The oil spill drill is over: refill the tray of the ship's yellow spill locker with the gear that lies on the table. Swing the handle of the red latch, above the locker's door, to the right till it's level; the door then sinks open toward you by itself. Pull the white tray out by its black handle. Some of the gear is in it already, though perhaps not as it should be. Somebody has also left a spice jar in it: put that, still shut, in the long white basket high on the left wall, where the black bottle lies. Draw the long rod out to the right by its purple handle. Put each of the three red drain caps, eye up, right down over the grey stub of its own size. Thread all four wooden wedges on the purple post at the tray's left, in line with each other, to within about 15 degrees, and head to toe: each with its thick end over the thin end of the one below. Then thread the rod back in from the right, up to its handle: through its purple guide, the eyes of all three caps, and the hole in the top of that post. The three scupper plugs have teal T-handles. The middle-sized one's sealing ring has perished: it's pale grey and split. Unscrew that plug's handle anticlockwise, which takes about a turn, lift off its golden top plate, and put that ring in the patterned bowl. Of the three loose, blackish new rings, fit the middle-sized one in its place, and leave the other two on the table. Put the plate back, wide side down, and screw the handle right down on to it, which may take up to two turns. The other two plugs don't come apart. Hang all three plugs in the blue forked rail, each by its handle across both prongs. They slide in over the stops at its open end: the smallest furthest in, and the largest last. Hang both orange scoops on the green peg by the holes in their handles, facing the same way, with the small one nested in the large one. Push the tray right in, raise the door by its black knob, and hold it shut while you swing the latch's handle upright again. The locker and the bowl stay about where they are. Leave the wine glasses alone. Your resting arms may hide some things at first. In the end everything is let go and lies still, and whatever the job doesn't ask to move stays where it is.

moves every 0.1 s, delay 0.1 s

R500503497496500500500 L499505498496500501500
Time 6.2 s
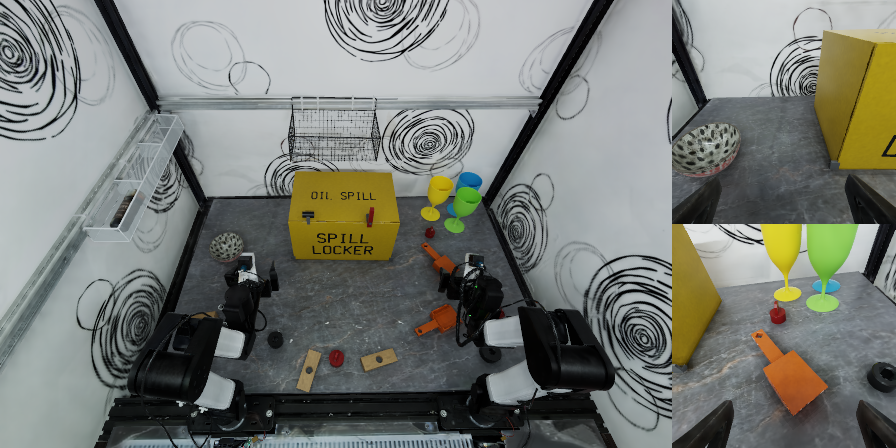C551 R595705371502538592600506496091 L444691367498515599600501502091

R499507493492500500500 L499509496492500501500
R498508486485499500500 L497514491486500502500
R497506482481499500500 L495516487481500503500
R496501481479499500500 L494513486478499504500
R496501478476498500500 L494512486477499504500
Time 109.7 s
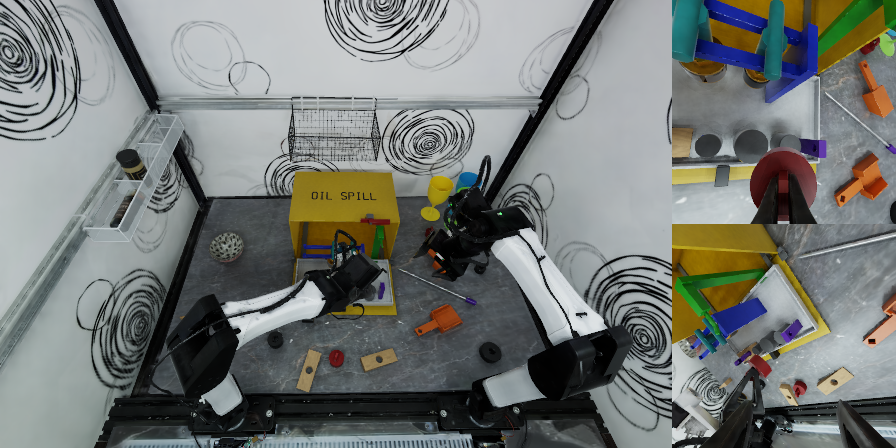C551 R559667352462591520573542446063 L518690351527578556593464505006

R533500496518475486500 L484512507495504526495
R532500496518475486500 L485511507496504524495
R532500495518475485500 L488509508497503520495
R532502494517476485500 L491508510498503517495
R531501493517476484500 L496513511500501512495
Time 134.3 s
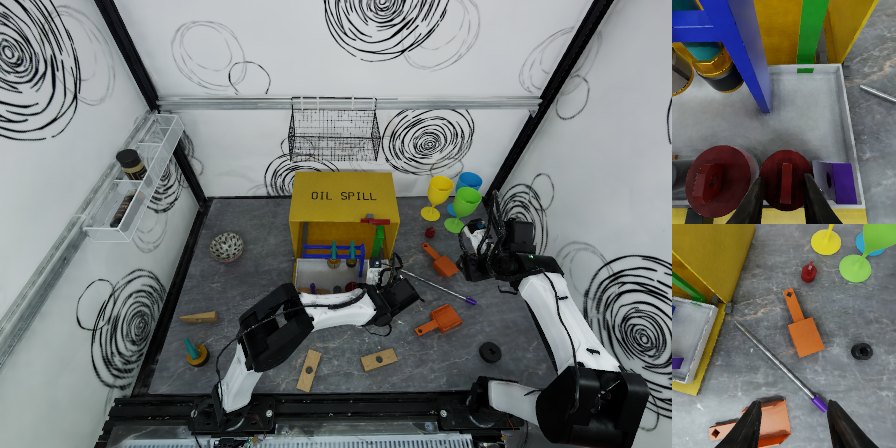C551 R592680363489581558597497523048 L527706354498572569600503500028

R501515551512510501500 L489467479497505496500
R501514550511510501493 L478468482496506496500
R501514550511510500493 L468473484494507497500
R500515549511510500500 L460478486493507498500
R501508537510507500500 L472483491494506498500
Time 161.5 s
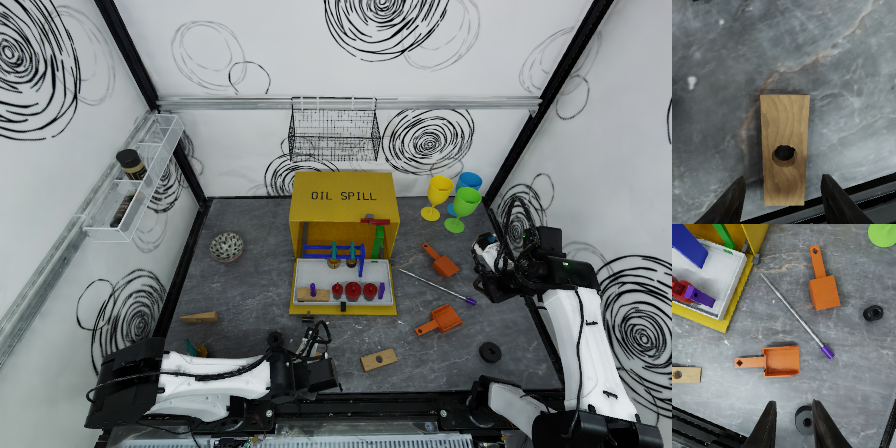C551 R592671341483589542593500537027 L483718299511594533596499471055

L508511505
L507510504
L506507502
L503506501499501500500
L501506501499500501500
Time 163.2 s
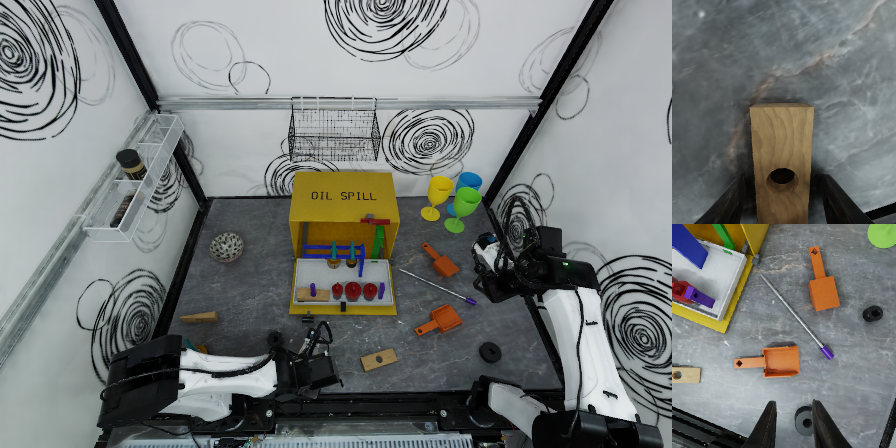C551 R592671341483589543593500537027 L484724301512594532595498470055

L500500500500500501470
L500500500500500501484
L501499500500500500489
L501499500500500500489
L501499500500500500489
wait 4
L497494499500500502490
L494489499499500503490
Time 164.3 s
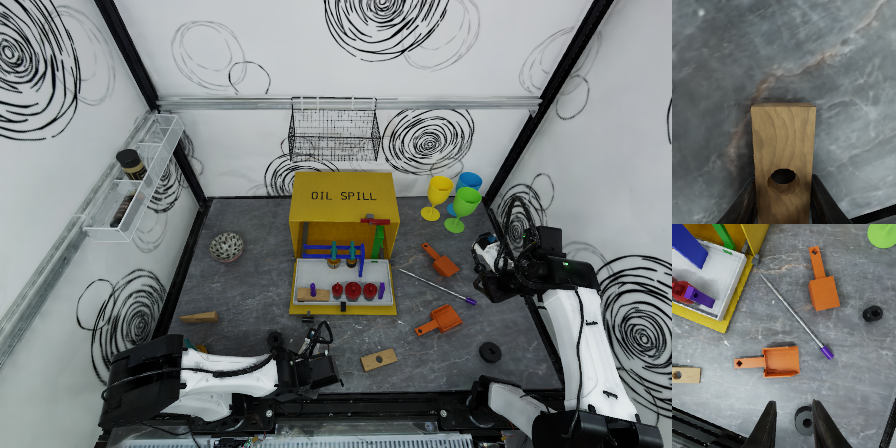C551 R592671341483589543593500537027 L484724301511594532595499470036

L494479501498505505490
L494470503498510506490
L497466510497517507490
L496467515496522509490
L495470522495526510490
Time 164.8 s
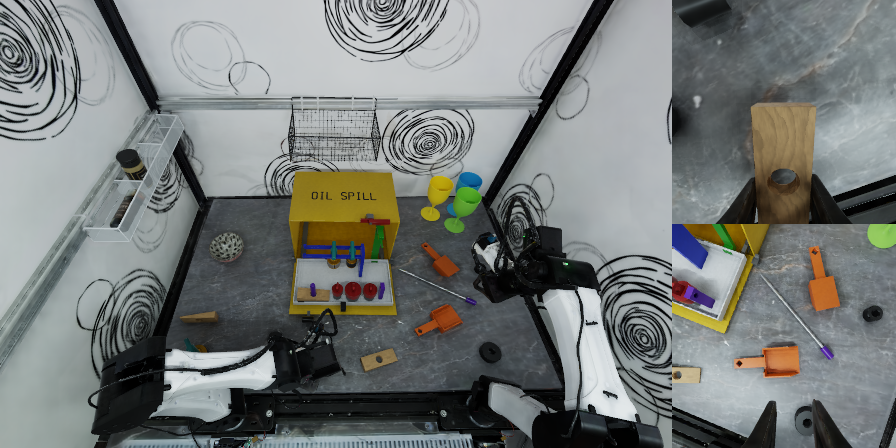C551 R592671341483589543593500537027 L483715303508595529593504462036

L497472526494528509490
L498475528494530508490
L500477527493531508490
L501479527493533506490
L502480528493533505490
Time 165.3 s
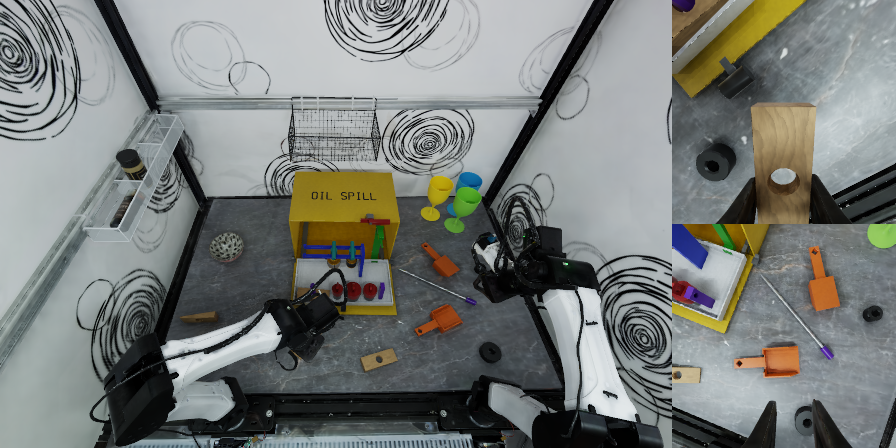C551 R592671341483589543593500537027 L483705317505598520579508439036

L501482528494533503490
L502483528494533502490
L502485528495533500490
L503486529495532499490
L503488529495532497490
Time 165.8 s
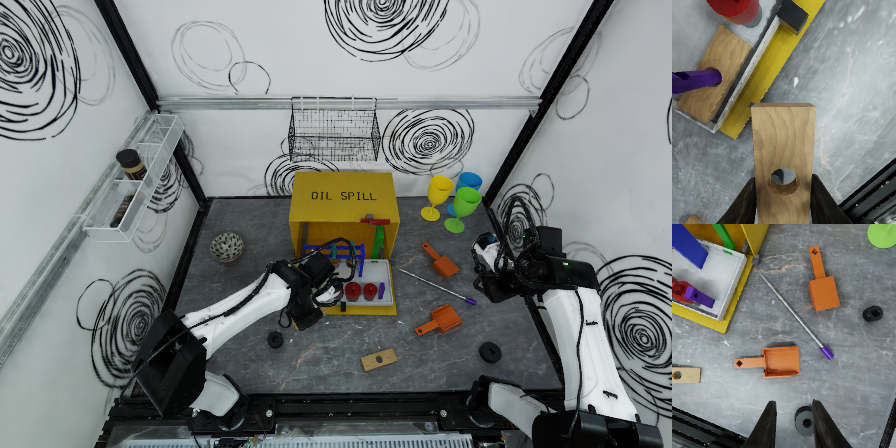C551 R592671341483589543593500537027 L483699331505599511554506416036

L504490530496531496490
L505492529497529495490
L505494527498527494490
L505496523499524494490
L505497520499521494490
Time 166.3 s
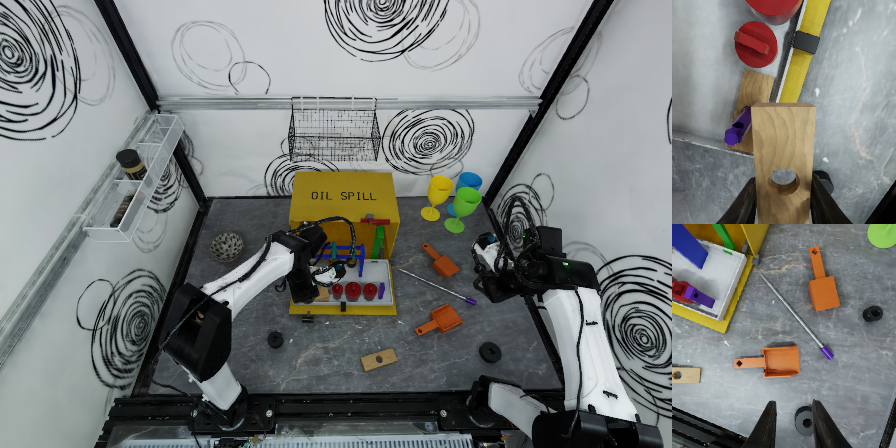C551 R592671341483589543593500537027 L483697345510599504526501403036

L505497512499515494490
L506498510500513494490
L505498509500511495490
L506498510500509495490
L505499510500507495490
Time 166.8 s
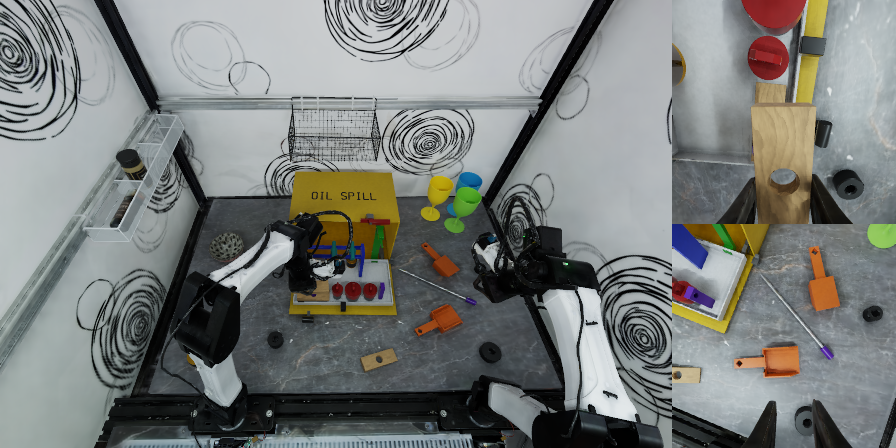C551 R592671341483589543593500537027 L483697351514599502509500400036

L505500508500506495490
L505501508500506495490
L506500508500505495490
L505499507500504495490
L505499506500503495490
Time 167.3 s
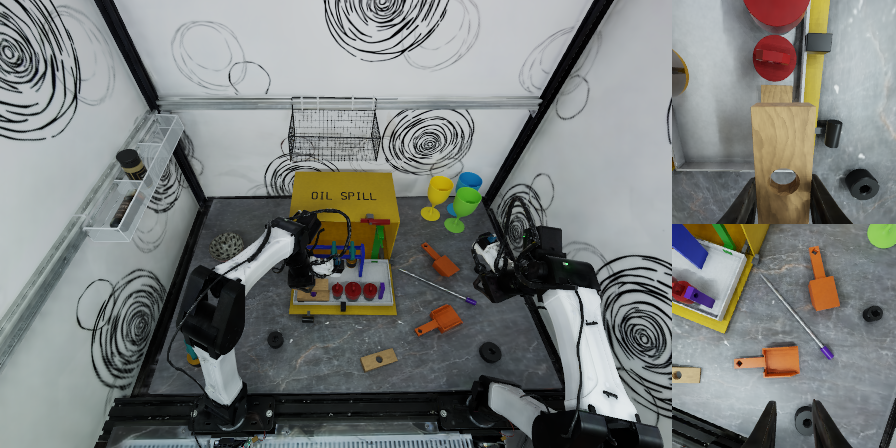C551 R592671341483589543593500537027 L483699354515599500503499400036

L505498505501502496490
L505497504501501496490
L506496503501501496490
L506496503501501496490
L506496503501501496490
L505496503501500496490
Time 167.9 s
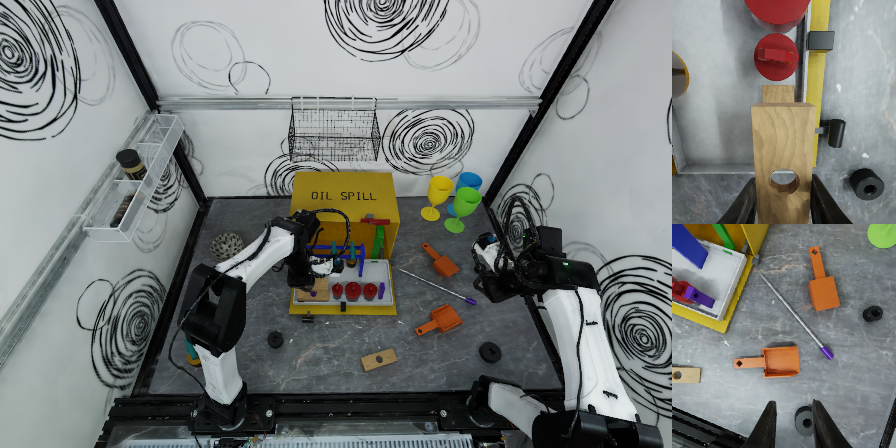C551 R592671341483589543593500537027 L482700354515599499501499400036

L505497503500500496490
L503497502
L502498501
hold
hold
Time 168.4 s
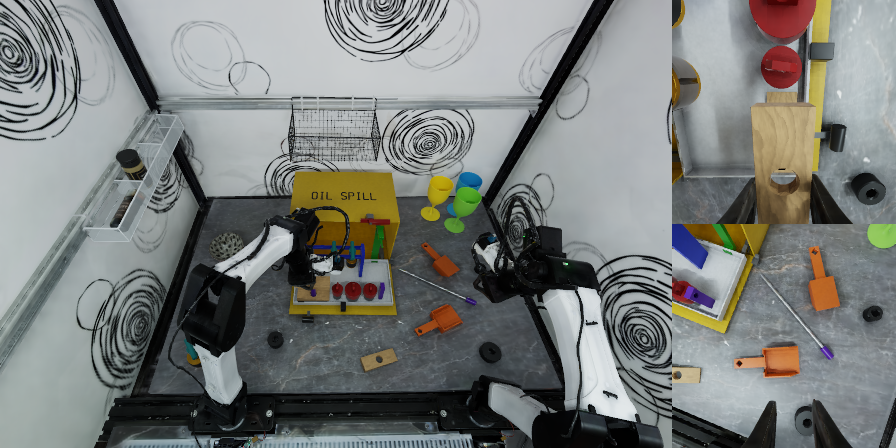C551 R592671341483589543593500537027 L484699355519598500501499400036

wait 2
L499502500
L499503501500500502490
L499505501
L499507502
L499509503
L498508502
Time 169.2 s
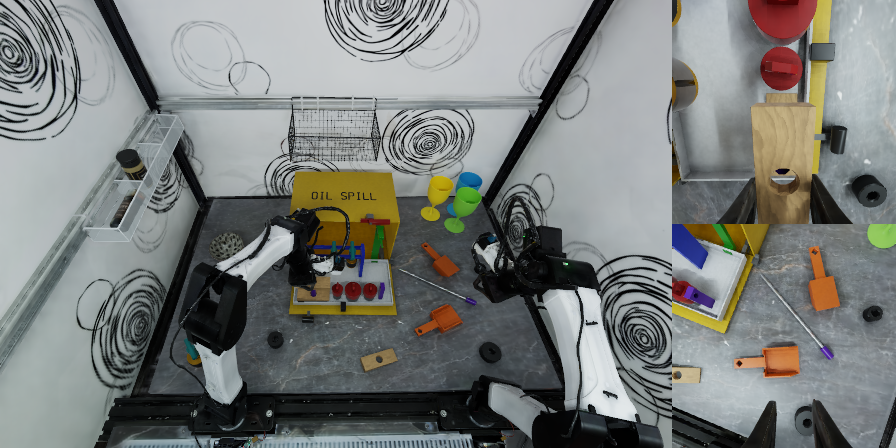C551 R592671341483589543593500537027 L484700355519598499501499400036

L498510501
L497512499
L496514497
L496516496
L496516496
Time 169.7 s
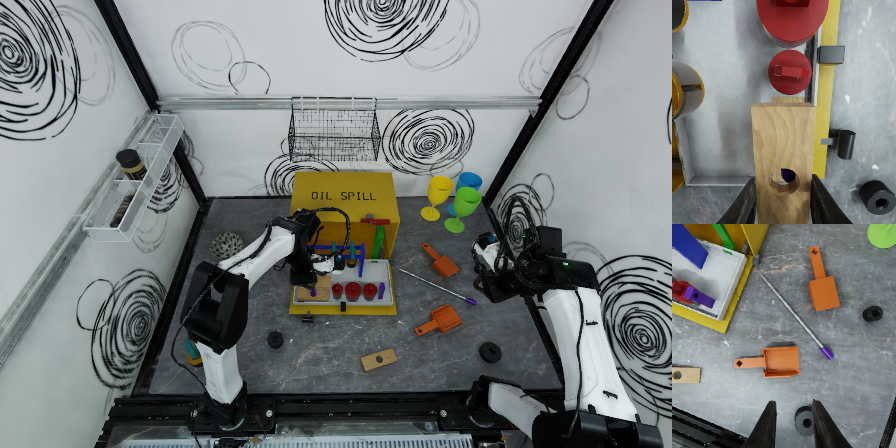C551 R592671341483589543593500537027 L485701357520598501501500400036

L500500500500500500490
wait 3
L498499498499500501490
L496497496499500502490
L496494495499500503490
L496493495499500503490
L496493496
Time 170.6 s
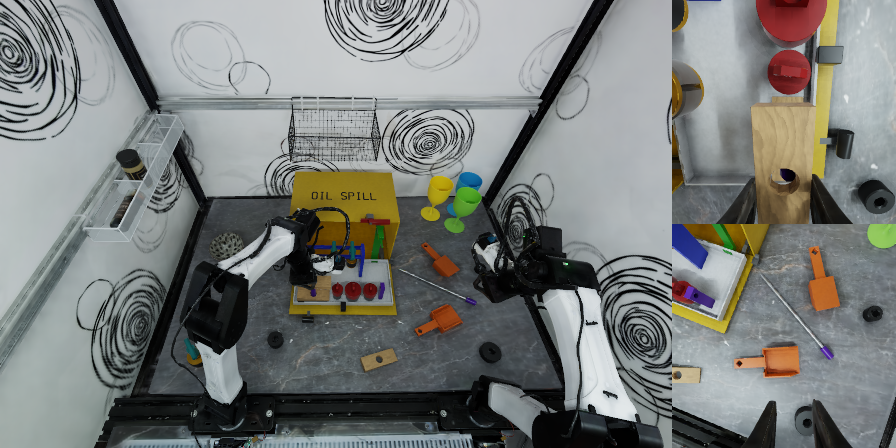C551 R592671341483589543593500537027 L485700357520598500501500400036

L496495497
L496496497
L496497497
L496497498
L497497498
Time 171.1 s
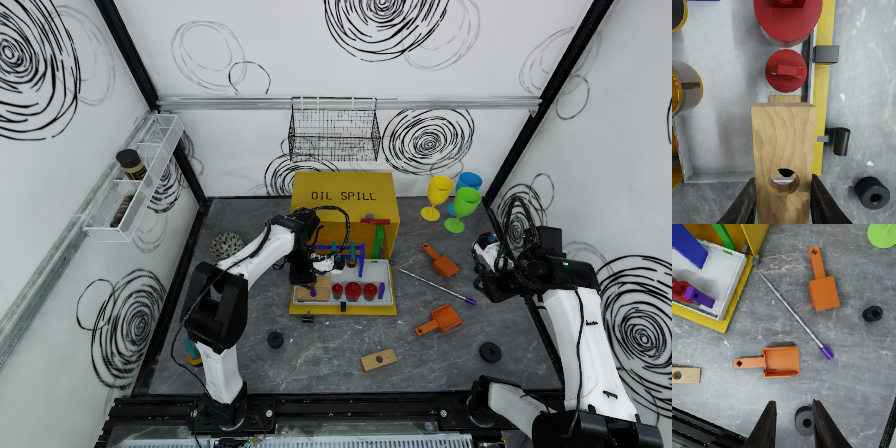C551 R592671341483589543593500537027 L484700356520598499501499400036

L497497499
L498497499
L499497500
L500497500
L500497500
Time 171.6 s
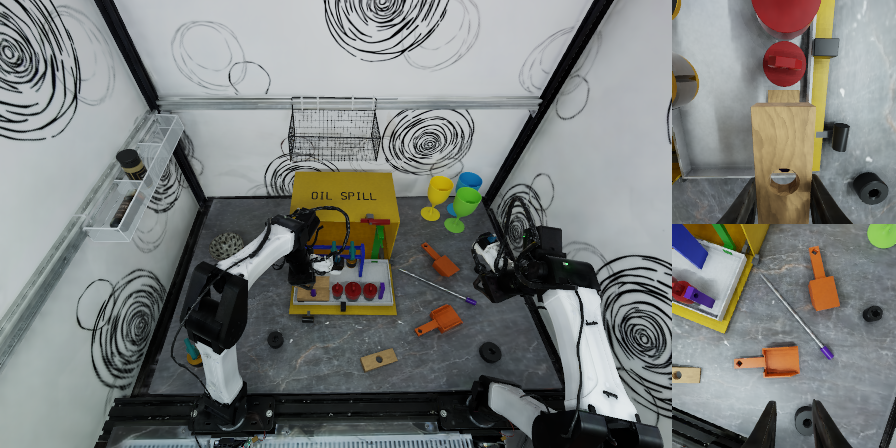C551 R592671341483589543593500537027 L483700356517598499501499400036

L500497500
L500497501
L501497500
L501497500
L500498500
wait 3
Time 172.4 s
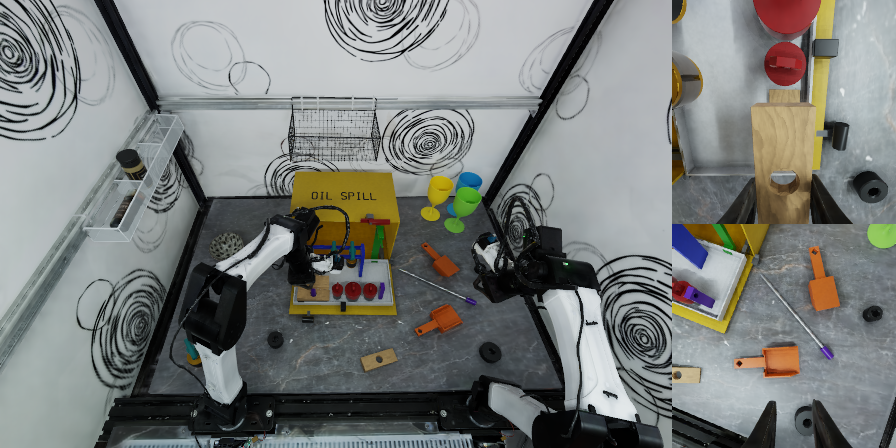C551 R592671341483589543593500537027 L483699356518598500501500400036

hold
L501502499
L502504498
L501504498
L501504498
L501507498
L501509498
L501512498
L501515498
L501517498
L501517498
L501517498
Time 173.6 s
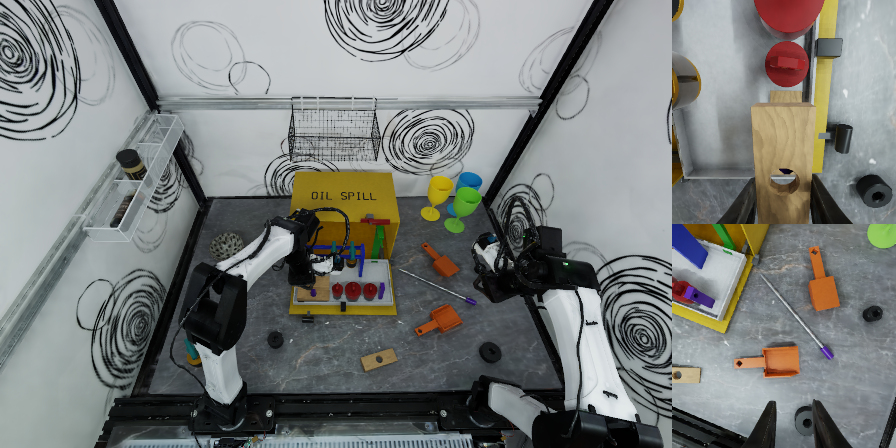C551 R592671341483589543593500537027 L483700356518598501501500400036

L501518498
L501519498
L501521498
L500522499
L500521500
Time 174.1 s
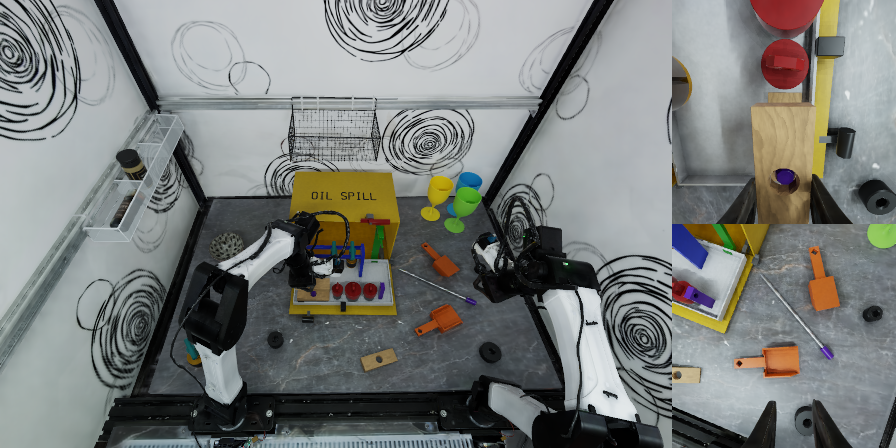C551 R592671341483589543593500537027 L484703356518598501501501400036

L500522500
L500523499
L500525499
L500525500
L500524500
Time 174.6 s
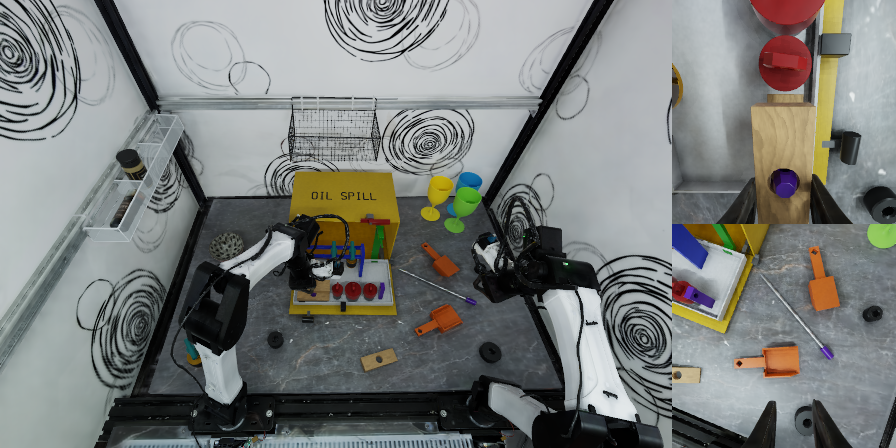C551 R592671341483589543593500537027 L484705356519598501501501400036

L500525499
L500526500
L500527500
L500527500
L500526499
